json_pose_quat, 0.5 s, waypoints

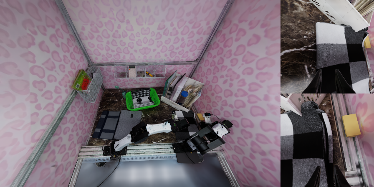R 171 -488 85, 57 -2 -82, -14 -99 -8, 25. L 202 -265 93, 55 -42 -72, -12 -90 42, 25. Camera -108 66 898, 64 0 -77, -3 -100 -2
{"right": {"position": [0.171, -0.488, 0.085], "rotation": [0.017, -0.951, 0.079, -0.300], "gripper": 0.025}, "left": {"position": [0.202, -0.265, 0.093], "rotation": [0.226, 0.928, 0.007, 0.295], "gripper": 0.025}}

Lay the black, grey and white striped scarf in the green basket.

{"right": {"position": [0.175, -0.495, 0.081], "rotation": [0.013, -0.946, 0.061, -0.319]}, "left": {"position": [0.202, -0.264, 0.072], "rotation": [0.209, 0.930, 0.014, 0.301]}}
